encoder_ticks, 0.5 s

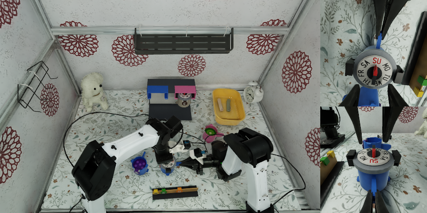R joints 20 125 25 73 -69 -20, 239 -46 41, -1 99 -16, 100 1 -2, 7. L joints -46 105 82 -61 3 33, 238 35 105, 1 -14 -99, -99 -17 1, 40. Camera -124 62 897, 64 -1 -77, -2 -100 0
2279,3470,2334,2879,1266,1815,7,1525,3243,2977,1350,2086,2425,40

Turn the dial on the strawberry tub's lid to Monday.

2279,3470,2334,2879,1266,1814,0,1531,3242,2933,1425,2129,2541,40
